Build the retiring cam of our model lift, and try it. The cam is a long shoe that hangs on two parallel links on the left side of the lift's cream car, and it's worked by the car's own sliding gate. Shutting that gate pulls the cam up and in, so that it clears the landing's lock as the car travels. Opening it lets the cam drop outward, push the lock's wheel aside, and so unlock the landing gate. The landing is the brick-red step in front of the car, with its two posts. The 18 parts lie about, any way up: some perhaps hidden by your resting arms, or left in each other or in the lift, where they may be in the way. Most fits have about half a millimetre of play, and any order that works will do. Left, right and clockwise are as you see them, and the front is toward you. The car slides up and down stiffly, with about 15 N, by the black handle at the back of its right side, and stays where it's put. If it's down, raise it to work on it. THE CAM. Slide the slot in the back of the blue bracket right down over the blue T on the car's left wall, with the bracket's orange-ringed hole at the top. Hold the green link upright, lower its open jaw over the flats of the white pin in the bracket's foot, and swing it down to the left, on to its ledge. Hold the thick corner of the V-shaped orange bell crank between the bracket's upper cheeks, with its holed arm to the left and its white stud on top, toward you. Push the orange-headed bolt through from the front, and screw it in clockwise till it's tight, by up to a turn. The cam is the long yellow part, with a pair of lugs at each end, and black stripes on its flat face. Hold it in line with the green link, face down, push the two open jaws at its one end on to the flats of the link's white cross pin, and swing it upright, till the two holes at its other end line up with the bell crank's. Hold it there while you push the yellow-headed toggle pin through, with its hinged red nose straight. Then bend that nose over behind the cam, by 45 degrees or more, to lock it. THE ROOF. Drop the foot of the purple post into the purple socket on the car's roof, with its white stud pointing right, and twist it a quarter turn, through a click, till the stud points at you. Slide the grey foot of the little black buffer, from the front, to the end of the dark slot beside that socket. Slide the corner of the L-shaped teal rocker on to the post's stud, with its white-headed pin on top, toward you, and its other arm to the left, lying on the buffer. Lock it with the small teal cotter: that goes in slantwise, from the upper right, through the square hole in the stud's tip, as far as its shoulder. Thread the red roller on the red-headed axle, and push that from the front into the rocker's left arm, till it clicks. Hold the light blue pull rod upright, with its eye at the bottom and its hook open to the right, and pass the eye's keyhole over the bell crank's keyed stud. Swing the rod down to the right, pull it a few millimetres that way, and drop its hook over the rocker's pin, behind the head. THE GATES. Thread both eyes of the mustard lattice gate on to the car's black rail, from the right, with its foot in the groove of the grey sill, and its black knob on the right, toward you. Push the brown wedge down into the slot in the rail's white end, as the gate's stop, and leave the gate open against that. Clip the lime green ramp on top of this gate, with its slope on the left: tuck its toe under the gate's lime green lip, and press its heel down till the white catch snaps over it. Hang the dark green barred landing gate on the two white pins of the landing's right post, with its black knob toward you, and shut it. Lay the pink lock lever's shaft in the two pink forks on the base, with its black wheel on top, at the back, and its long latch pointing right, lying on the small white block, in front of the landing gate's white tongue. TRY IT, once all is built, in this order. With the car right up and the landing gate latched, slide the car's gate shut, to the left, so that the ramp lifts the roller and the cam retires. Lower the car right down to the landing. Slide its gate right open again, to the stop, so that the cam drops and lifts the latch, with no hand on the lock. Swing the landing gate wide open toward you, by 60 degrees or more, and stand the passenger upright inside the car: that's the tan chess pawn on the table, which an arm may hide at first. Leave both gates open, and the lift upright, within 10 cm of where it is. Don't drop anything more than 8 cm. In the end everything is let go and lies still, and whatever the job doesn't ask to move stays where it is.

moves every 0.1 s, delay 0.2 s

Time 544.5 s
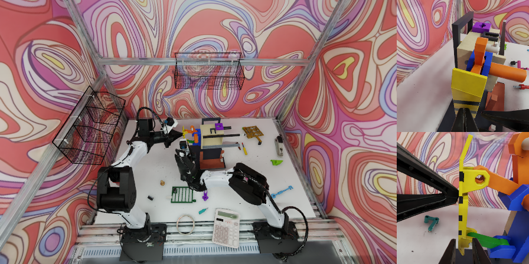C551 R483677377492502600600494508017 L481666383587531538540499409000

R504479492502502504500
R504479494502502505500
R503480495502502504500
R503480495502501504500
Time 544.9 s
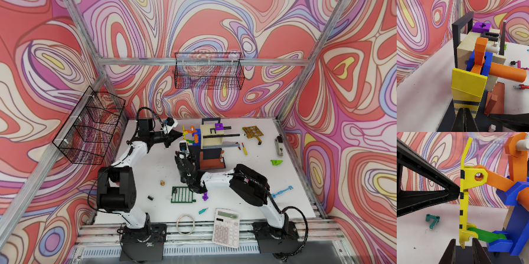C551 R484677375492502600599494508017 L481666383587531538540499409000

R502480495502501504500
R502482496502501504500
R502488498502501503500
R501496500
